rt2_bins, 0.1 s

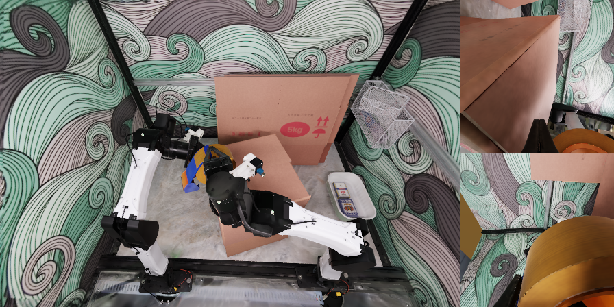R 232 87 495, 96 27 -7, -7 -1 -100, 34. L 312 97 389, 1 -94 -34, 0 -34 94, 0. Camera -110 38 911, 64 0 -77, -2 -100 -2

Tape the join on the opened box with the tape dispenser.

0 128 130 127 128 128 128 255 128 128 128 128 128 128 255
